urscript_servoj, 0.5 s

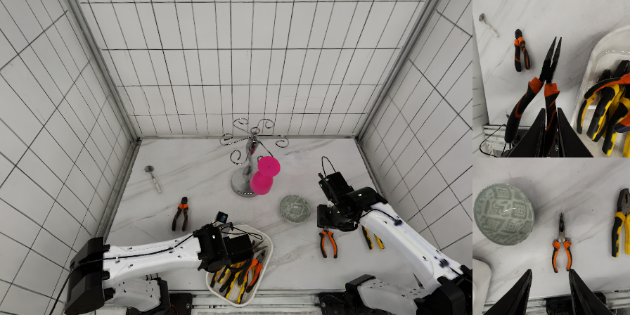R joints 20 68 56 -65 7 28, 221 -246 130, 25 -4 -97, -14 -99 1, 50. L joints -72 74 55 -75 -31 -56, 140 157 127, 46 22 -86, -23 -91 -35, 15. Camera -132 57 884, 65 0 -76, -1 -100 -1
servoj([0.3553, 1.1889, 0.9690, -1.1318, 0.1302, 0.4895]) # right
rq_move(120) # right
servoj([-1.2516, 1.2964, 0.9547, -1.3140, -0.5343, -0.9704]) # left
rq_move(213) # left

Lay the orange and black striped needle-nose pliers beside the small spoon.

rq_move(119) # right
servoj([-0.9393, 1.2524, 0.8781, -1.0789, -0.5461, -0.6506]) # left
rq_move(255) # left
